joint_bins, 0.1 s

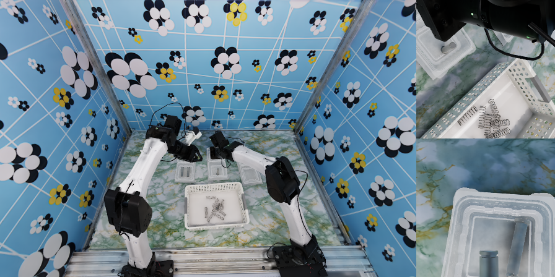R joints 32 131 106 -30 13 26, 509 -30 85, 59 11 -80, 6 -99 -9, 11. L joints -19 108 111 -73 36 9, 363 79 252, 6 -64 -76, -58 -65 50, 29. Camera -74 84 878, 66 -7 -75, -10 -99 1

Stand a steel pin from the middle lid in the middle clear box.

129 117 105 153 125 124 0 128 128 128 128 128 128 80
